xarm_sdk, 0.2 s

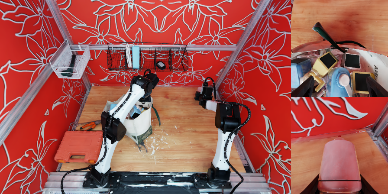R 607 -387 62, 83 -19 -53, -21 -98 2, 54. L 418 116 223, 41 29 -86, 16 -96 -24, 85. Camera -135 67 880, 65 0 -76, 0 -100 0
right.set_servo_cartesian([606.8, -387.1, 62.2, 178.2, -58.3, -10.8])
right.set_gripper_position(504)
left.set_servo_cartesian([418.4, 115.9, 222.9, -164.4, -26.2, 2.5])
left.set_gripper_position(787)

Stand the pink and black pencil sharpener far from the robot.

right.set_servo_cartesian([605.2, -383.2, 51.8, 180.2, -58.3, -12.0])
right.set_gripper_position(686)
left.set_servo_cartesian([418.2, 118.1, 221.9, -163.7, -26.1, 2.6])
left.set_gripper_position(793)
